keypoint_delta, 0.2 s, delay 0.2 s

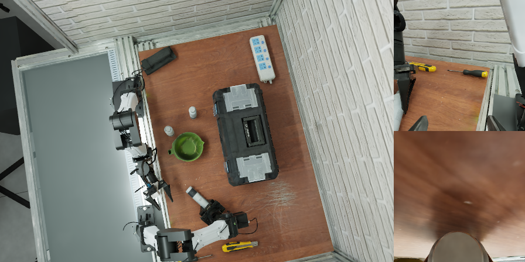R 32 1314 -164, -36 88 32, -67 0 -75, 35. L -144 1229 -146, 54 -1 -84, -84 0 -54, 60. Camera 1332, -1 99 13, 100 1 0

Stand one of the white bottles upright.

R498482501474500470520500521 L500500500496500498504500502
